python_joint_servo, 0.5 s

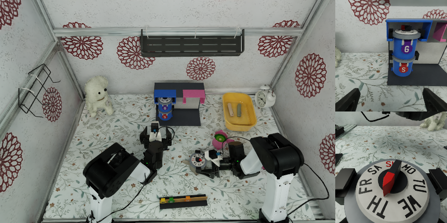R joints 11 117 29 41 -67 -41, 277 -91 25, 11 95 -28, 99 -11 1, 68. L joints -40 112 37 66 -39 -4, 408 106 129, 99 -1 -11, -1 -100 0, 87. Camera -124 62 897, 64 -1 -77, -2 -100 0
right.servo_j([0.189, 2.050, 0.512, 0.715, -1.170, -0.720])
right.gripper.move(0.068)
left.servo_j([-0.690, 1.955, 0.648, 1.157, -0.682, -0.068])
left.gripper.move(0.087)

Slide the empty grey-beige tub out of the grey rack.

right.servo_j([0.187, 2.052, 0.517, 0.697, -1.187, -0.727])
right.gripper.move(0.027)
left.gripper.move(0.088)
